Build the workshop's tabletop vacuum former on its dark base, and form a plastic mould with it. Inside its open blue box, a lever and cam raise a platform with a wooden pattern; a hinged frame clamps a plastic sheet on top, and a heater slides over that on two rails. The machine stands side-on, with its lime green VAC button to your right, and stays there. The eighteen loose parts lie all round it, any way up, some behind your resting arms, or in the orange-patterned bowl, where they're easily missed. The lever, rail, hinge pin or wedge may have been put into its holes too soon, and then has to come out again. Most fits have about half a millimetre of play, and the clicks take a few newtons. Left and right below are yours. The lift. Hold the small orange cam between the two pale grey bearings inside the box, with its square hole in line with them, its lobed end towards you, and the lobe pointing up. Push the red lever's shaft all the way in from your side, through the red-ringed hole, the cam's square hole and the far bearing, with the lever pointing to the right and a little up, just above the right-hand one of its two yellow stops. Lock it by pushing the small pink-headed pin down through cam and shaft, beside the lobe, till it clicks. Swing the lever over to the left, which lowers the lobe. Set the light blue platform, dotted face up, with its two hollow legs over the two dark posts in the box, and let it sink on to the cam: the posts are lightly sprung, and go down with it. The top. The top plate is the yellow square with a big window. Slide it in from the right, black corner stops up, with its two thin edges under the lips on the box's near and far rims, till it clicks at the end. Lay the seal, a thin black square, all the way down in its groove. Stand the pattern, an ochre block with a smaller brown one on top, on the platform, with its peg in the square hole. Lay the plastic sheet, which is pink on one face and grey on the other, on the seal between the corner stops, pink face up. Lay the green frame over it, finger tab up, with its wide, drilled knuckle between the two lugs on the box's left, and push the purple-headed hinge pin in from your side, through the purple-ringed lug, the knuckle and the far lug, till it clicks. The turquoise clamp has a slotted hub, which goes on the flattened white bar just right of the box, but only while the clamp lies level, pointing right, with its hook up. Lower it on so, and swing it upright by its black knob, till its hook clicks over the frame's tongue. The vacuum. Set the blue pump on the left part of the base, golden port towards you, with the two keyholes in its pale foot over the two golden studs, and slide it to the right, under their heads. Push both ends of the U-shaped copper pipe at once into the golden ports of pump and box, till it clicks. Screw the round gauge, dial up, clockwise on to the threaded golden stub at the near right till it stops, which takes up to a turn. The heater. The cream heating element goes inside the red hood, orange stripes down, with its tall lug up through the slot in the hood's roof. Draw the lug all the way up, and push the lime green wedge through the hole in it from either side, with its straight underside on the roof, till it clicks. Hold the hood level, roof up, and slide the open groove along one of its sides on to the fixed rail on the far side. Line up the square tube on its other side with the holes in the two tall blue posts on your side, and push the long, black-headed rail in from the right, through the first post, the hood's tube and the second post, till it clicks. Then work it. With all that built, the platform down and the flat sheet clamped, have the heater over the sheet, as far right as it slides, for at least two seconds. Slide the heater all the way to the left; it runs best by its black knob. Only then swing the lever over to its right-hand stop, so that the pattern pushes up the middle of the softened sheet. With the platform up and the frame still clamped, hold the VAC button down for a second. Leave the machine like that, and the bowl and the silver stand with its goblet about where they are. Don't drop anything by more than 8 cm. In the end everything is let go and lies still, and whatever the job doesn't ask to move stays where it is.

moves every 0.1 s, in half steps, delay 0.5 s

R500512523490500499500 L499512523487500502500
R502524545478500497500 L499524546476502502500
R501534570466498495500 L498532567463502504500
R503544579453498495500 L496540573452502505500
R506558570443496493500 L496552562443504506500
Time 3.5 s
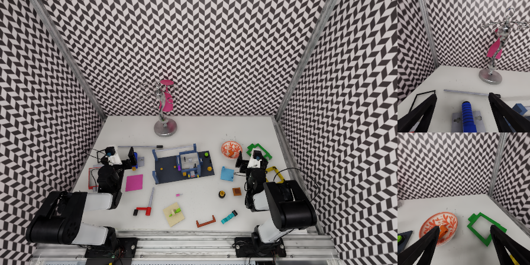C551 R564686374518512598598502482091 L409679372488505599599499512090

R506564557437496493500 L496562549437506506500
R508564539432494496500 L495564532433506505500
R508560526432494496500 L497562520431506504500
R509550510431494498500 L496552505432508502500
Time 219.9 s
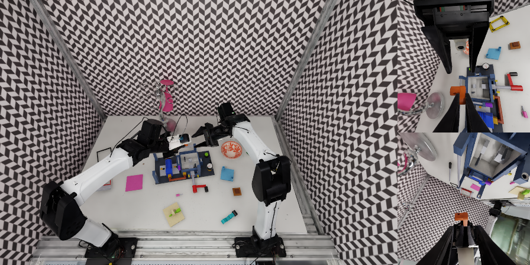C551 R495666373415553493530537412042 L485662366566559546520545413009

R507468498507500504500
R505474498505500504500
R504480499
R502488501
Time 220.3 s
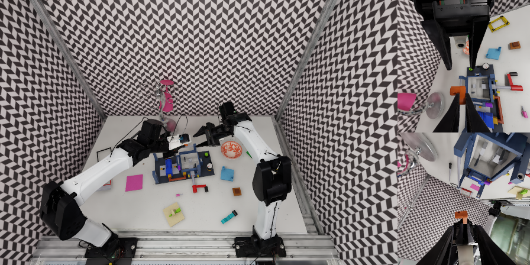C551 R496665373415553493530537412042 L485662366566559546520545413009

hold
hold
hold
hold
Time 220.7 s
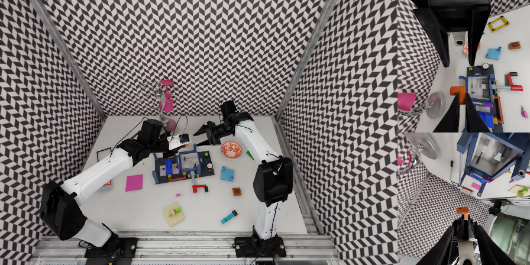C551 R496662372415552494530539413042 L485662366566559546520545413009

R513512498514498490500
R528520497527494482500
R542528493536492474500
R551536492540490469500
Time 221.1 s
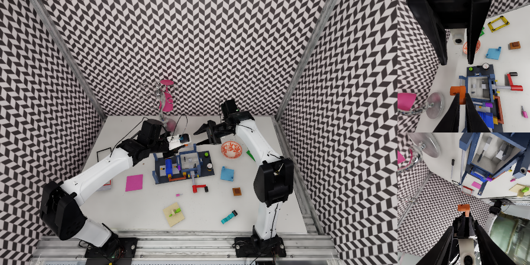C551 R497661372414551494529540413042 L485662366566559546520545413009

R554544491539488465500
R554550491541486461500
R556552490540484459500
R559550488540484459500
R561548489538482458500
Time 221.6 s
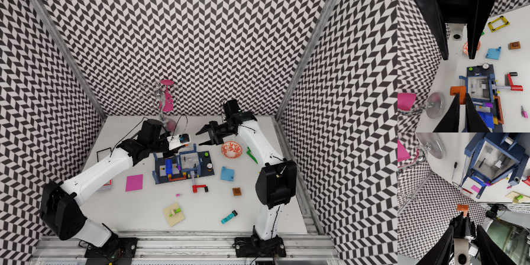C551 R500660372417556499534549420042 L485662366566559546520545413009

R563548488536480457500
R564546486535478455500
R565548484533476454500
R566548480531476453500
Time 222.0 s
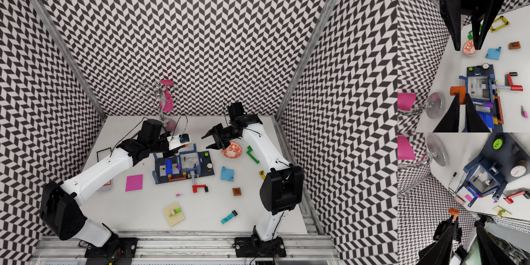C551 R507664370426567506548558434042 L485662366566559546520545413009

R568546481529474453500
R568546479525474451500
R570544480523472451500
R570544475521470452500
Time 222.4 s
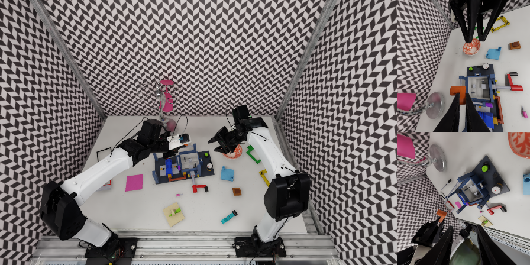C551 R516667368438577513564560451042 L485662366566559546520545413009

R570542473519470451500
R572542470517468451500
R572540470515468450500
R574540470513466450500
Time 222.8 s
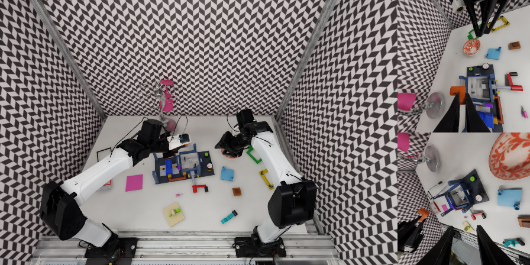C551 R524671365451585518579552469042 L485662366566559546520545413009

R572538468511466449500
R573538466507466449500
R574536464505466449500
R572534463502466450500 L510518508487498506492
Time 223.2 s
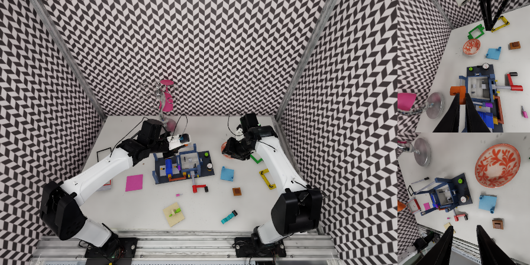C551 R533674361466591522592538487042 L485662366566559546520545413009

R572534463500464449500 L518534517476496515492
R531540479505478461495 L523558520466494524492
R491550495508490475495 L521584512457494532492
R456556506515500488493 L513594494454494535492
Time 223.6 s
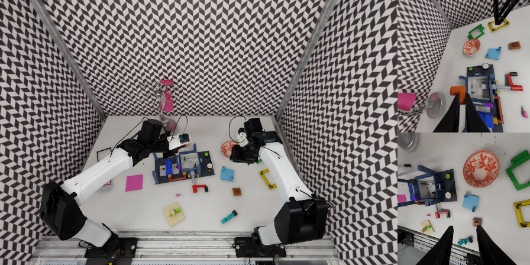C551 R542677356481595525598518506042 L485662366566559546520545413009

R437556518522508497500 L505588487457492534492
R438548525527516501500 L498578482462492531492
R435540524530520506500 L494572481464492530492
R432536521532522511500 L494572479466494531492
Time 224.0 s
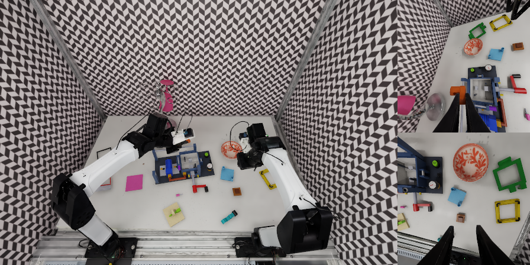C551 R548681351495596526598499521040 L489662371563564543519541411009

R427538515533524515500 L494574479466494531492
R451526519525522513500 L491564476472494526492
R451522515526524517500 L490564473472494526492
R444520508528524522500 L489564471471494528492
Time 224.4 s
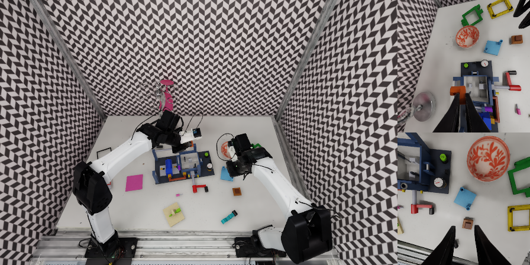C551 R538689349495595531597497525035 L493671373554578532516528405009

R431530491528522524500 L492566474469496529492
R428528482526520530500 L489578469467496533492
R429522484528524537500 L483586464464496536492
R441516486526524536500 L479580461467496535492
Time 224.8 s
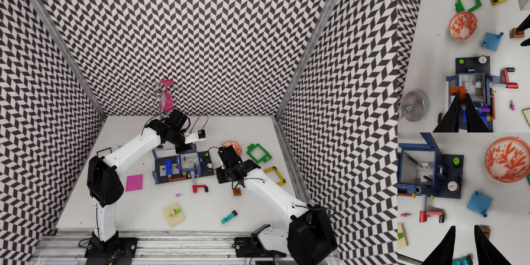C551 R527695348491591541598500521035 L494678373545586524515520403009

R445510481524524542500 L480576466474496527492
R446506477521524543500 L479572468481496519492
R456502481518522540500 L482562473487496514492
R462500481514520539500 L485552476489496513492
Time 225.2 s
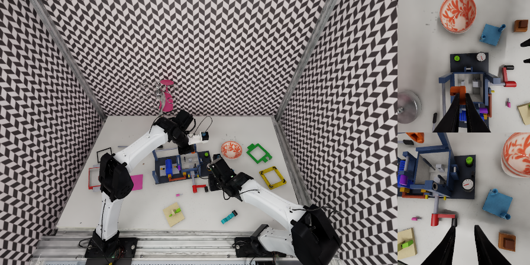C551 R516700343483586548598509518035 L495684373536592516514512402009

R471498486512520538500 L491530484493498508492
R476500483511518536500 L493522485496498507492
R479498487511516531500 L491524482493498508492
R485494495508516526500 L489524482493498508492
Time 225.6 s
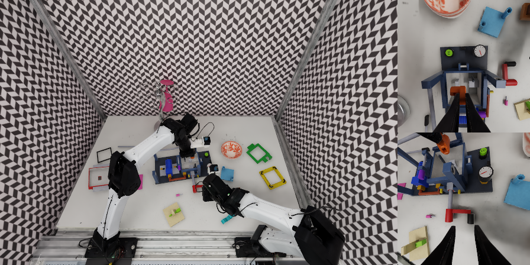C551 R507704335472579555596524516035 L494692371528596508514504401009

R489498509508516520500 L489520482493498508492
R492502516507514515500 L491518482493498508492
R494510519507512511500 L493510489496498505492
R496518518504510506500 L494506492
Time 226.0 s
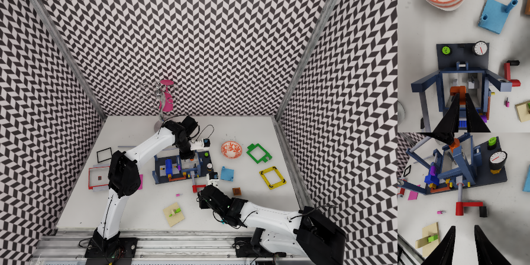C551 R502705330462573557592537514035 L494695370527596507514504401009

R496518518504510506500 L494506494
R497516516504510506500 L495500496
R500514513504510506500
R504510512505510504500
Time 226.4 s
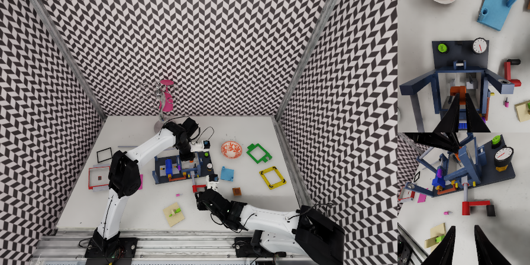C551 R499704330457568559588545512035 L494697369525597506515502401009

R508510509503510503500
R510510508504510501500
R510512508502508501500
R512514508502508501500
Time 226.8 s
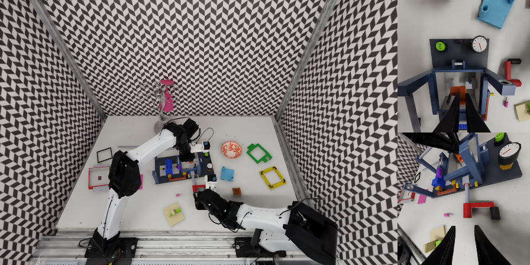C551 R498706331456567560588546512035 L493698369524597505515502401009

R511510506503508499500
R506504506502506501500
R502498505
hold
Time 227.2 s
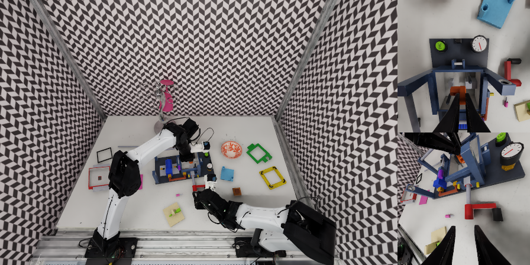C551 R497706331456566561587548512035 L493698368524597505515502401009

hold
hold
hold
hold
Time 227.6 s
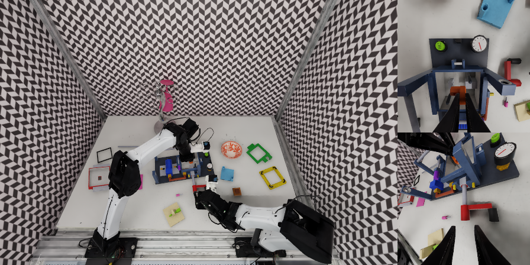C551 R498707332458566562587548509035 L493698368524597505515502401009

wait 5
R499508502
R496512505
R492514510499498502500
R487508513500496506500
R483502513501496509500
R479500512502494511500
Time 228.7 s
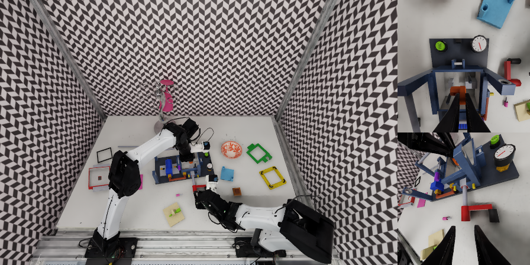C551 R498707332458565563587548509035 L493698368524597505515502401009

R477498511502494511500
R478500514503494510500
R480494510506494508500
R480494510506494508500
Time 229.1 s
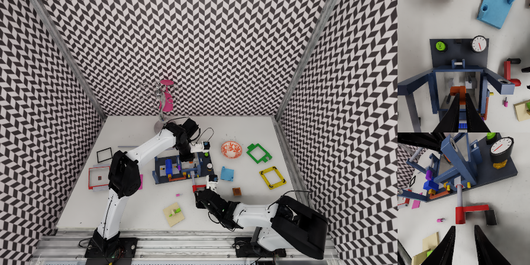C551 R499711334460567562588547507035 L493697368524597506515502401009

R485498514504494508500
R484496509504494508500
R485496507504494506500
R484496505503494503500
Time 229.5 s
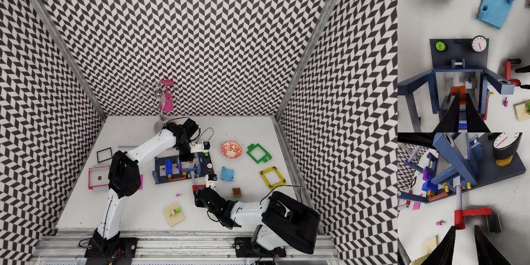C551 R497712335457566561586550507035 L493697368524597506515502401009

R486496504503494503500
R486492504503496503500
R488490504503496503500
R488488504503496503500
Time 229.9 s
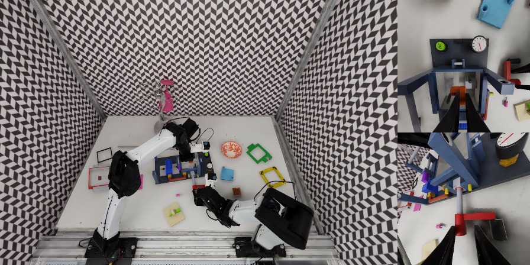C551 R497713337455565562585552507035 L493697368524597506515502401009

R488488504503496503500
R488488504504496501500
R488490504504496501500
R490490505
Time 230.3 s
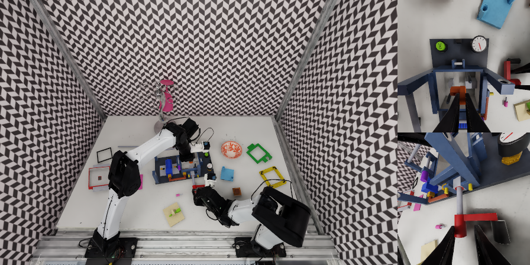C551 R496714337455565561585552507035 L493697368524597506515502401009

R490492503
R493494502
R497496501
hold
hold
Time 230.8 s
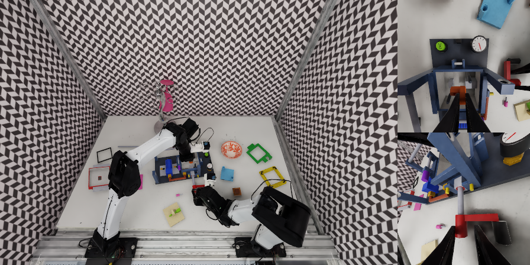C551 R496714337454565561585552509035 L493697368524597506515502401009

hold
R501500498500500500495
R501502498500500500495
hold
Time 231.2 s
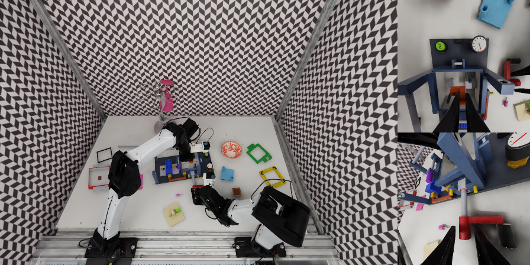C551 R495713338453564561584553510035 L493697368524597506515502401009

hold
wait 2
R502500501500500500493
R502502501500500500493
hold
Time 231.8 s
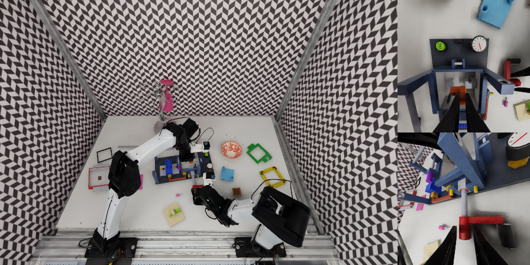C551 R494713338453564561584553510030 L493697368524597506515502401009

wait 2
R501502498
R501502498498500499494
R503502499498500499494
R503502499
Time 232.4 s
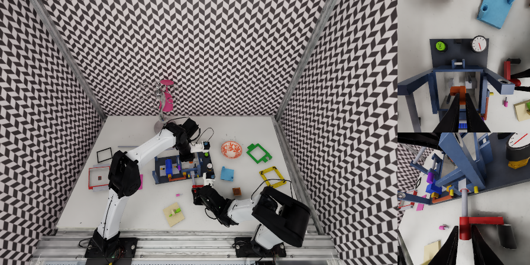C551 R494712338453563562584553510024 L493697368524597506515502401009

hold
R501502498
R501502498500500500489
R503502499500500500489
R503502499500500500490
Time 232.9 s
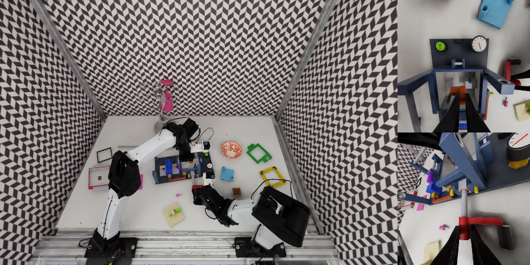C551 R494712338453563562584553510021 L493697368524597506515502401009

R501502498
hold
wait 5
L500502500
L500504500
